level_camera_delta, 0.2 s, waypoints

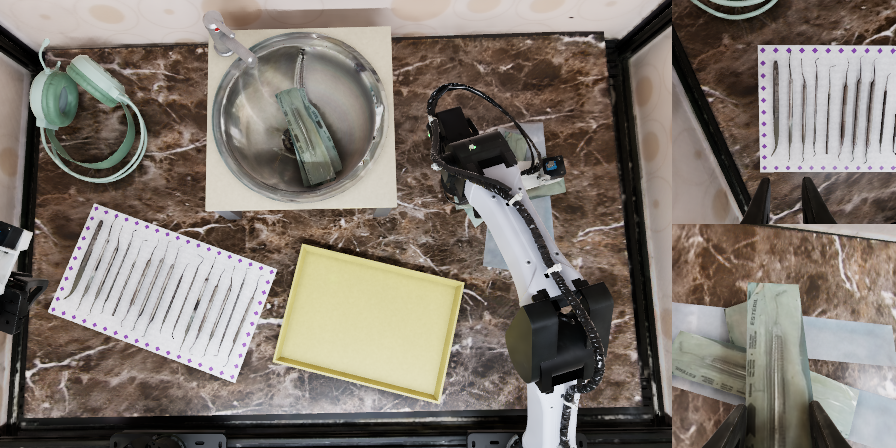R 287 826 171, 63 77 6, 14 -4 -99, 43. L -479 735 7, 12 95 30, 94 -1 -34, 20. Camera 885, -2 99 13, 100 2 0

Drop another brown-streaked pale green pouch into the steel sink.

R500460495503498499485 L500500500500500500501
